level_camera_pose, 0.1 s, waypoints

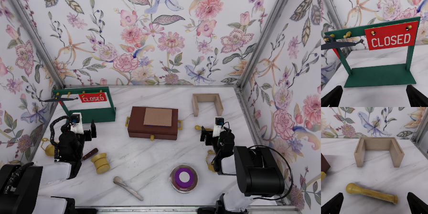R 257 782 520, -1 30 95, 100 -2 1, 94. L -366 718 511, -14 14 98, 98 14 13, 94. Camera 865, 0 77 64, 100 0 0
R564696380499530595600498501094 L409680378486514598598514513094

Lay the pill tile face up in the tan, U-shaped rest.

L424675383512520597598514485094
